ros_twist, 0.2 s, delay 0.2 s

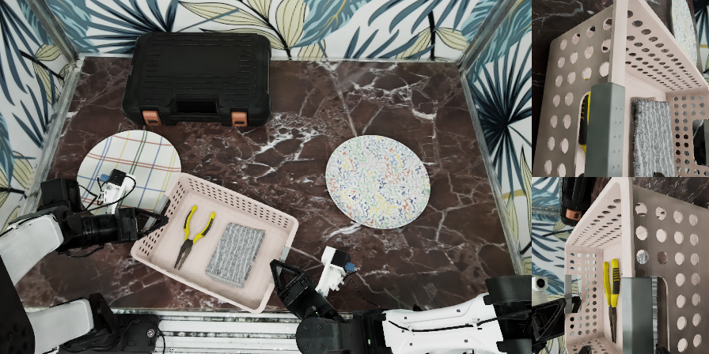R 117 -37 86, 74 57 -36, -16 -38 -91, 36. L 214 218 79, 32 -82 -48, -18 -55 82, 36. Camera -27 -10 800, 44 0 -90, 2 -100 0

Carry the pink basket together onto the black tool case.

right_twist: {linear: {x: 0.003, y: -0.003, z: -0.002}, angular: {x: 0.01, y: -0.02, z: 0.01}}
right_gripper: {position: 0.036}
left_twist: {linear: {x: 0.000, y: 0.000, z: 0.000}, angular: {x: 0.00, y: 0.00, z: 0.00}}
left_gripper: {position: 0.036}
